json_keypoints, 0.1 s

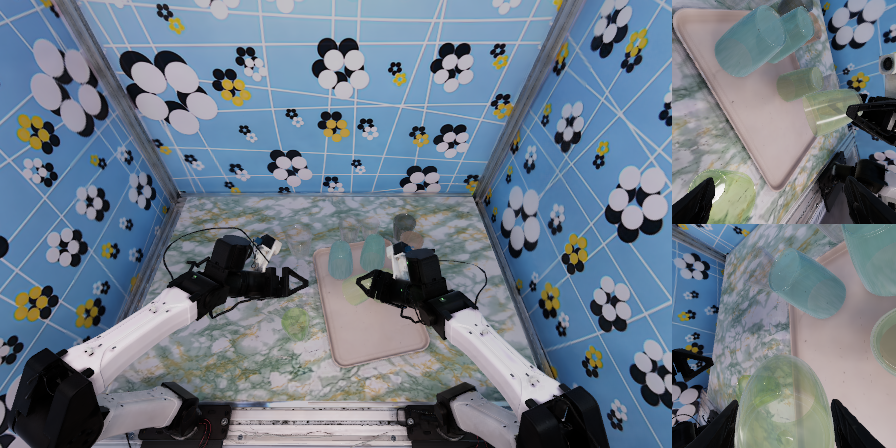R 275 -127 163, 48 65 -59, 11 -71 -69, 62. L 264 63 183, 28 -76 -59, -27 -65 71, 91. Camera -112 -50 876, 63 1 -77, 0 -100 -1
{"right": {"points": [217.0, -204.2, 233.4, 270.6, -97.3, 191.0, 279.3, -156.0, 134.0]}, "left": {"points": [230.4, 154.2, 253.5, 249.2, 27.0, 222.6, 278.7, 99.2, 143.4]}}

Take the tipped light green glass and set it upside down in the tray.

{"right": {"points": [200.6, -212.7, 230.0, 253.5, -137.8, 149.9, 259.1, -173.9, 130.5]}, "left": {"points": [209.9, 145.1, 250.2, 224.2, 29.7, 187.1, 260.1, 118.8, 130.7]}}
